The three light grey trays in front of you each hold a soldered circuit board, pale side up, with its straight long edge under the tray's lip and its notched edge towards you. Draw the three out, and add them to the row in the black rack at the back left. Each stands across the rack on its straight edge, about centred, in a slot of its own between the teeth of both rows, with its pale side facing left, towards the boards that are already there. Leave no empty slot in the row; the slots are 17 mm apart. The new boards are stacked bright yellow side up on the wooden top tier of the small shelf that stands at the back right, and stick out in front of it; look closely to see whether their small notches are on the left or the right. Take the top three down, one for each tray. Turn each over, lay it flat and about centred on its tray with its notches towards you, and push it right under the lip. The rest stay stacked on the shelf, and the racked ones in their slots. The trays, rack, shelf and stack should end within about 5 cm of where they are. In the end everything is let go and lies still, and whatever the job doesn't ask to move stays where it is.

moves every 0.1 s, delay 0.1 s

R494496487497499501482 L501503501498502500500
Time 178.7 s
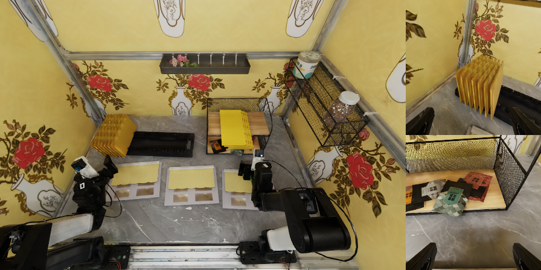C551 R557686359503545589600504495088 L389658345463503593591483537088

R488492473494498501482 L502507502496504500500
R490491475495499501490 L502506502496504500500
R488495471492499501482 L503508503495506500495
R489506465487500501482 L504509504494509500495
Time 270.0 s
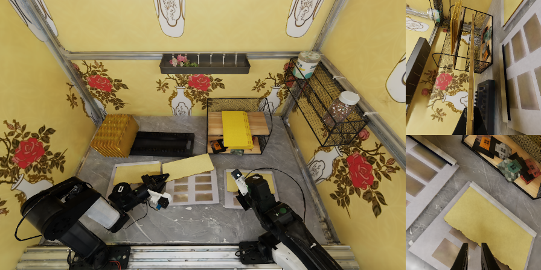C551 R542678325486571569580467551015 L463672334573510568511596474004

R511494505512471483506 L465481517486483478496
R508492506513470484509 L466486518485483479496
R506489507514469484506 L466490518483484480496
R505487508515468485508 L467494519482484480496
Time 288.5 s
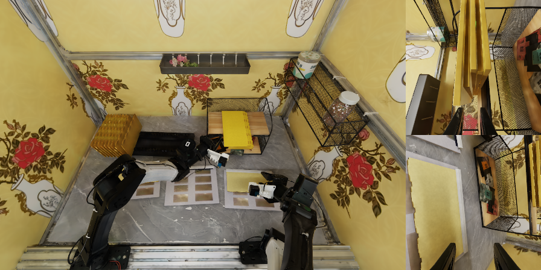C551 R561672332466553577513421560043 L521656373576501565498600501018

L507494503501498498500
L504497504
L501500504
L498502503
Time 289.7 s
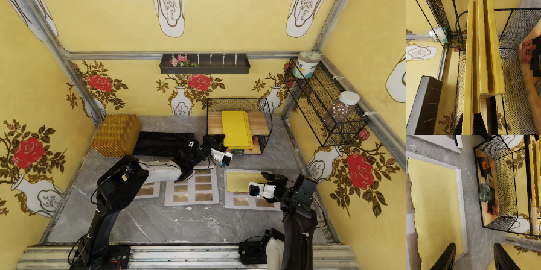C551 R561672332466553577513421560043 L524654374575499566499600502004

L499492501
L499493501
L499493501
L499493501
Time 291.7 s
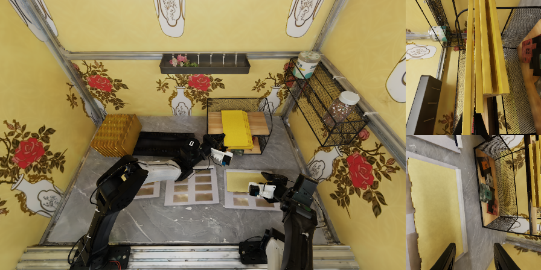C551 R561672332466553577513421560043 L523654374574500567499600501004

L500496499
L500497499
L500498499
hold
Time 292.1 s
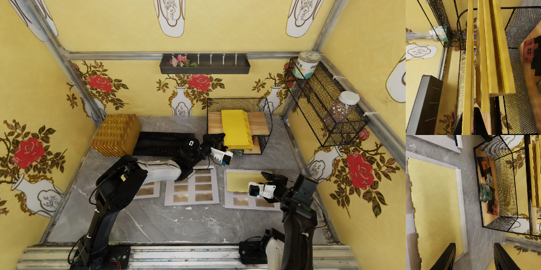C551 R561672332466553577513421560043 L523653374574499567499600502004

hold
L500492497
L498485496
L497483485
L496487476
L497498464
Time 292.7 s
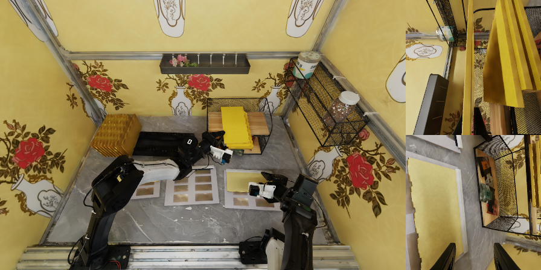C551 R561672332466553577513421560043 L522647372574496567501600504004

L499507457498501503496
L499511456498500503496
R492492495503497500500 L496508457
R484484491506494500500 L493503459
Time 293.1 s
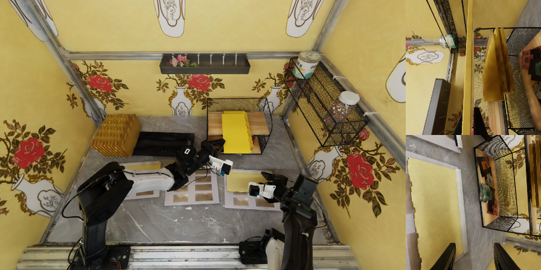C551 R561672332466553578513421560043 L522647358576500565499600501004

R477478487509492501500 L491501460
R471475483509490503500 L484501463501497499496
R468474481509489504500 L477502466501497500496
R466474480508488505500 L472504469501497500496
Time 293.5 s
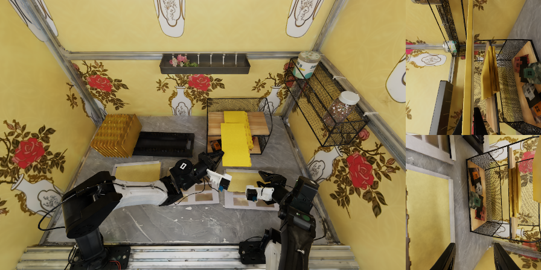C551 R555664329462544581506413550043 L519647344576500565499600501004

R466472480509488505500 L467505476501497500496
R467469480509489506500 L464506480501497500496
R468466480510489505500 L462508483500497501496
R469466482509490505500 L460508485500497501496
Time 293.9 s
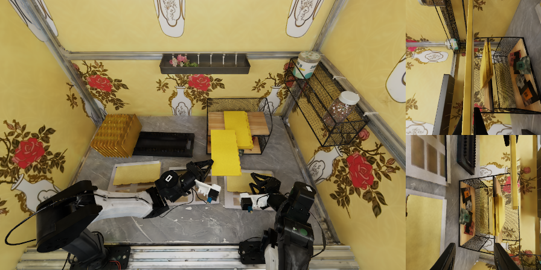C551 R545656324451534580501408539043 L508647335575500566499600501004

R470467484509491505500 L460508485
R473469486509493504500 L460509487499498501496
R480472492509497503500 L459511488499497501496
R486473497510500503500 L459512488498498502496
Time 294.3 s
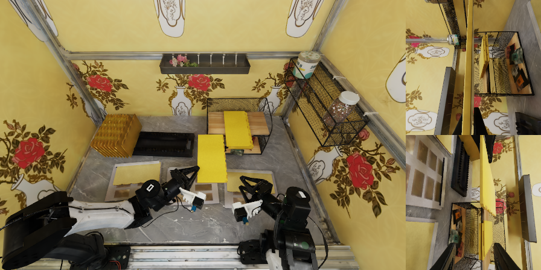C551 R532649317436525573498405531043 L494648328574500568499600501004

R490474501510502503500 L460514487498498502496
R491475503510503503500 L460515487497499503496
R490478505510503503500 L462519486496500504496
R489479506511504503500 L463523486495500505496
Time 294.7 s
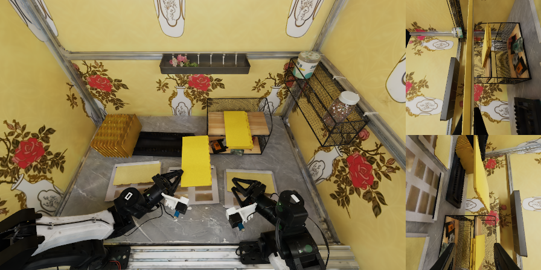C551 R525644314429520568496403524043 L480646324571496570502600503004

R484482509512504504500 L478524490494501506496
R482485511512504504500 L492525495494501507496
R483487514511505504500 L502526500493502507496
R494485516509508505500 L503526501493501507496
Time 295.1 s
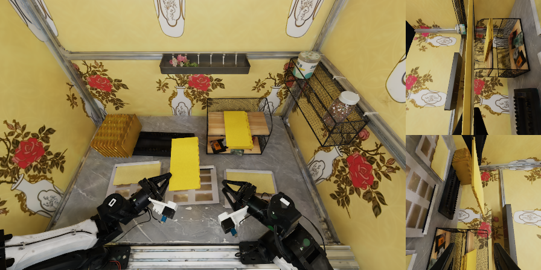C551 R516643311423514563495401515043 L472646321571495571503600504004

R495483515509507506500 L503524501494501506496
R495482512509505506500 L502522501495501506496
R491485509509503505500 L502519501496501505496
R491487508508502504500 L500512500497501503496
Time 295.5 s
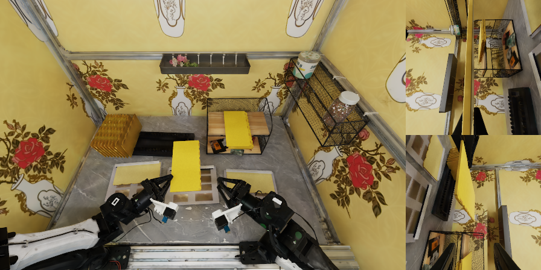C551 R512642314424510564496401511043 L472650321571501570499600500004

R493486507508502504500 L500505500
R495486507508503504500
R495486506508502504500
R494488506507502504500
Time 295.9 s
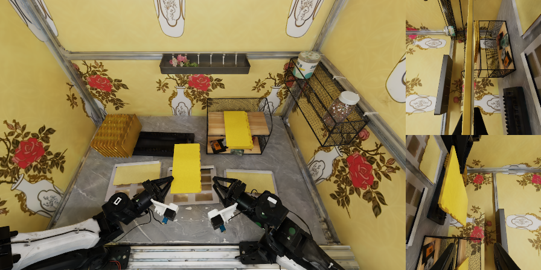C551 R508641314422507563497400507043 L472652321572504569497600498004

R496489506506503503500
R498489505505503503500
R502489505505503503500
R503489506504504503500
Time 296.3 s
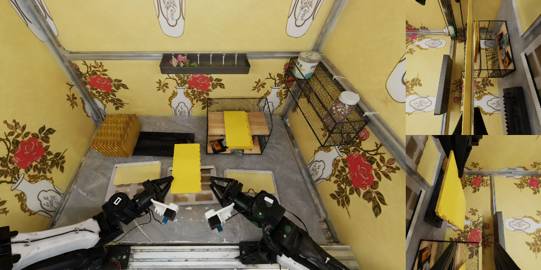C551 R506641314421505562497400504043 L472652321572504569497600498004

R503491505504504503500
R503492505503503503500
R503494504503503502500
R502496503
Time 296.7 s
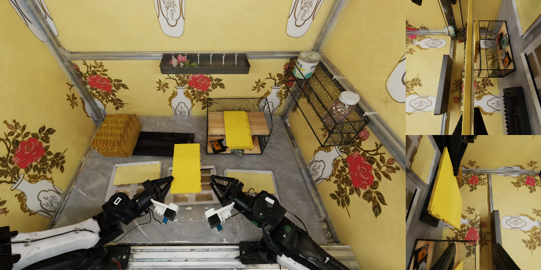C551 R506639315422502563499400502043 L472652321572504569497600498004

R501498502
R501500502
hold
hold
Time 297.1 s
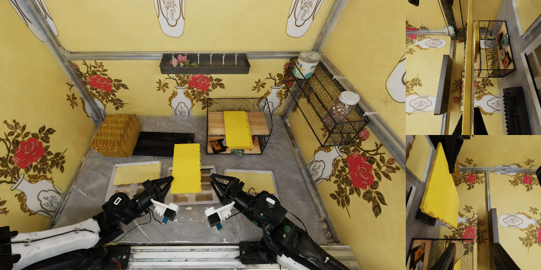C551 R507638315423500564500400500043 L472652321572504569497600498004

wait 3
R498510505499499500500
R496518511499499501500
R494525515
R491521513500497504500
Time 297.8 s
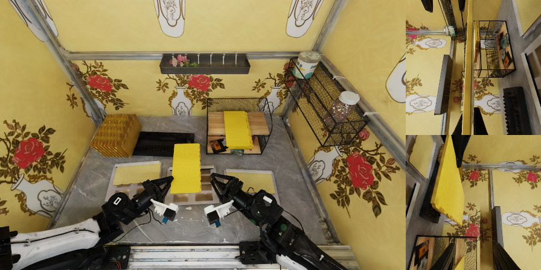C551 R507644319425504566498400503043 L472652321572504569497600498004

R489511511502495506500
R488502509503495508500
R489491504504495509500
R487484500505496510500
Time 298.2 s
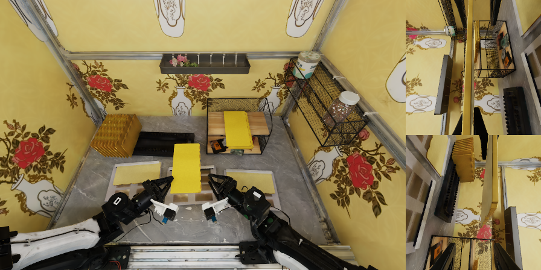C551 R505656324426509566494400508043 L472652321572504569497600498004

R486482498505496509500
R485484497504497507500
R486488497503498506500
R489488498502499505500
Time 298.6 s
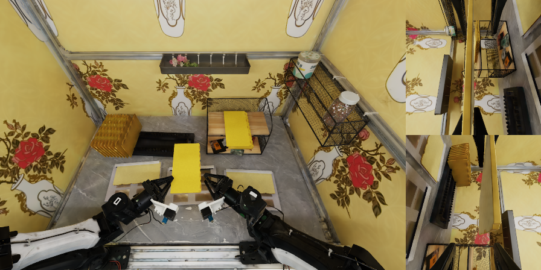C551 R501655324423505564498400505043 L472652321572503569497600498004

R491485500502500505500
R491486501502501505500
R489486501501501505500
R491485501501501505500
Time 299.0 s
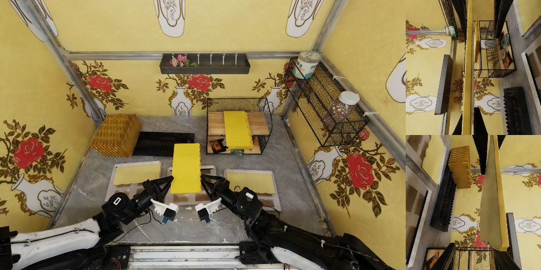C551 R498656323423505563498400505043 L472652321572503569497600498004

R494482502502501505493
R496482503502500505493
R496484502502500505500
R496485501501499505500
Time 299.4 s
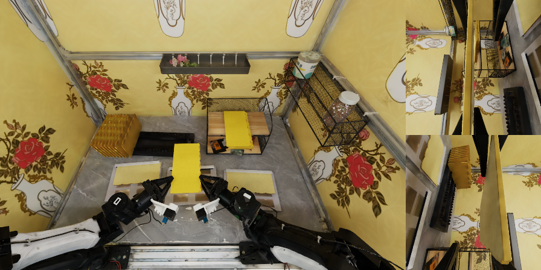C551 R497656323423504564498400504037 L472652321572503569497600498004

R496485501501499504500
R497487501501499504500
R498492500500499503487
R499497499500499501487
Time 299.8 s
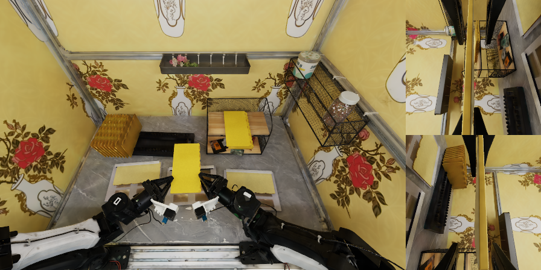C551 R496652324423501564501400503034 L472652321572503569497600498004

R499499499500499500493
hold
hold
hold
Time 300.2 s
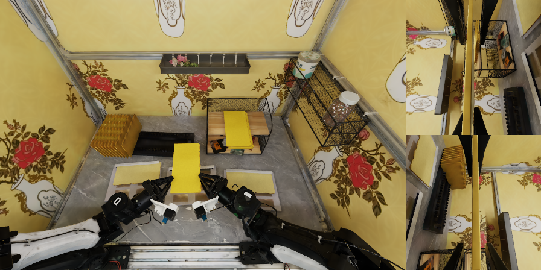C551 R496652324423500564502400503025 L472652321572503569497600498004

R500501499500500500487
R500502499500500500487
R500501499500500500493
hold
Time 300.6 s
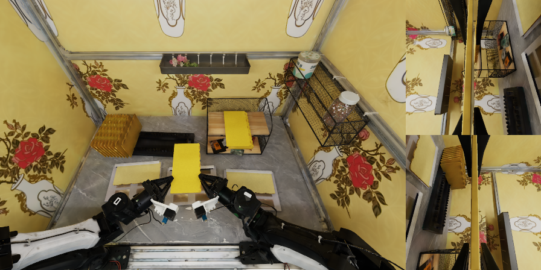C551 R496651324423500564502400503012 L472652321572503569497600498004

hold
hold
R500501500500500500487
R500502500500500500487
hold
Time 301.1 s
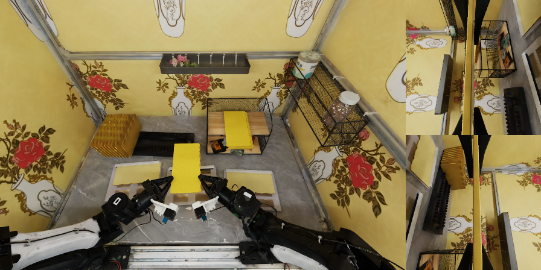C551 R496651324423500564502400503004 L472652321572503570498600498004

hold
hold
hold
hold
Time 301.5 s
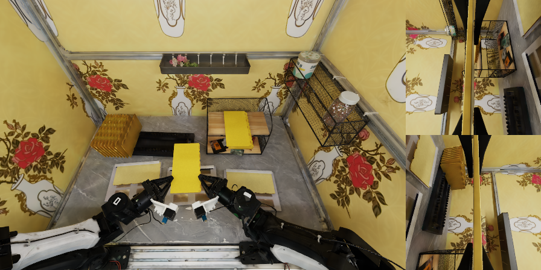C551 R496651324423500564502400503004 L472652321572503570498600498004

hold
hold
hold
hold
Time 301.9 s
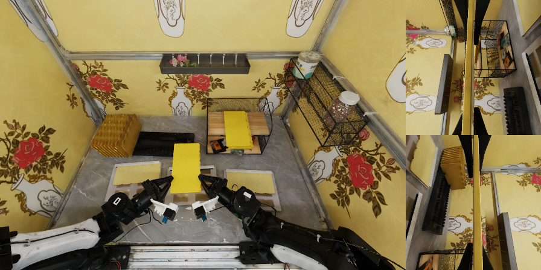C551 R496652324423500564502400502004 L472652321572503570497600498004

L500500500500500500518
L500500500500500500518
L500501500500500500514
R500498500 L501503500
R500497500 L501504500
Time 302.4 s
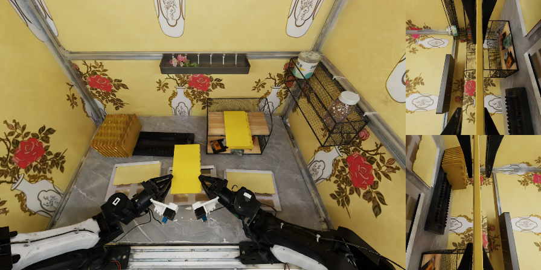C551 R496653324423501564502400504004 L472651321572502570499600499021

R500497500 L501504500
R500497500 L488504494
R500497500 L475504487
R500498500 L465505483497500502500
L464509483494500502500
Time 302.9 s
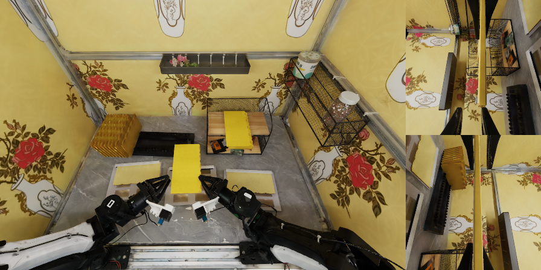C551 R496652324423500564503400504004 L467648319571498570501600501021

R499499501482500514496 L469521488486501505500
R499498501464499530496 L473533492478501507500
R499497501449499543496 L472538495471502507500
R499495501442500550496 L471535494467502505500
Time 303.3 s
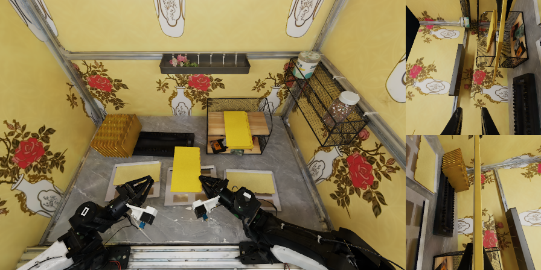C551 R496653324423502564516404522004 L455644316568496573506600500021

R500495501438500553496 L469527491466503501500
R500495501436500555496 L472526487464505499500
R499495501435500556496 L479530484462506497500
R499495501434500556496 L487531481462507495500
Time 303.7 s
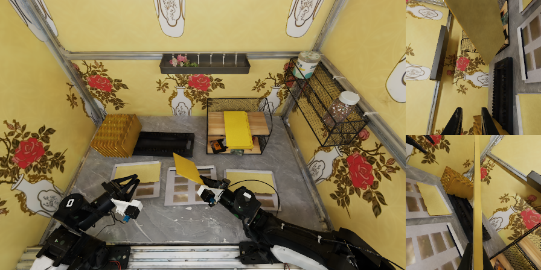C551 R496653323423502564553448567004 L441647317562514577506597477021

R499495501434500557496 L498534480463508493500
R499495501434500557496 L504536481463507492500
R499494501434500557496 L511538483465505492505
R500494502435500557496 L514536485467502492505
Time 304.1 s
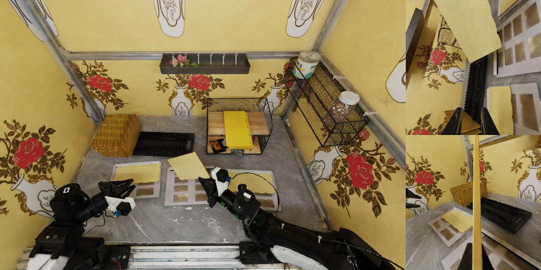C551 R495653322423503563561527574004 L437655315564535568509585448022

R499501503448502545496 L518537488468500493505
R499508503460505532496 L520538491468497494500
R498516504469507523496 L519541495468494495500
R500519505474510519496 L517542498469492495500
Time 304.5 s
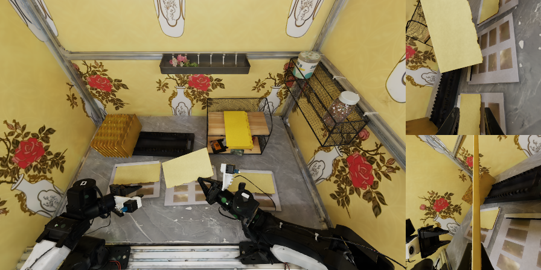C551 R494655322423505563541580544004 L444664312569549553512565425028

R503522507475512517496 L516541499470491495505
R505522508477513517496 L517539500471492495505
R506519508478513517496 L519537500473492495500
R505520508478513517496 L520535500473493495500
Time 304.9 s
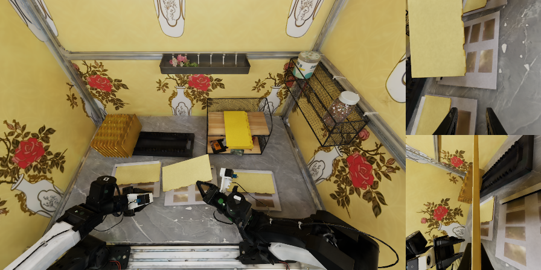C551 R493664322427514566533593517004 L450677311568562539518538409032

R505510506485511513496 L514523499482494496500
R505511506485511513496 L507510500490496496500
R505513506484511513496 L504498500498497496500
R504520506482511513496 L502499498498499498500
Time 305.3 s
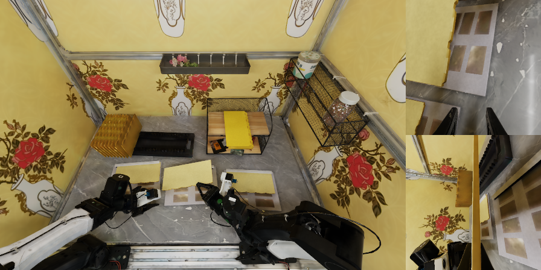C551 R493669323431520569524597496004 L453684312568567531523521405032

R504519505483510512496 L501501495
R503513505485510512496 L500503494497500500500
R503504505491508510496 L500503494
R503503505493507508496 L500504494
